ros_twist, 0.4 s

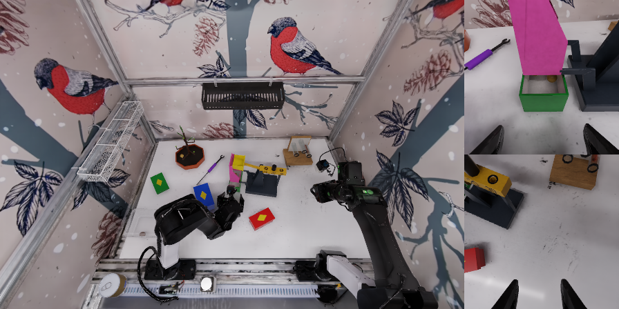R 256 -294 215, 55 14 -82, 26 -97 1, 40. L 316 54 49, 91 -15 -38, -16 -99 0, 76. Camera -121 34 899, 64 2 -77, 1 -100 -2

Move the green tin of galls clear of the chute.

right_twist: {linear: {x: 0.000, y: 0.000, z: 0.000}, angular: {x: 0.00, y: 0.00, z: 0.00}}
right_gripper: {position: 0.040}
left_twist: {linear: {x: 0.102, y: -0.023, z: -0.028}, angular: {x: 0.01, y: 0.00, z: -0.02}}
left_gripper: {position: 0.077}
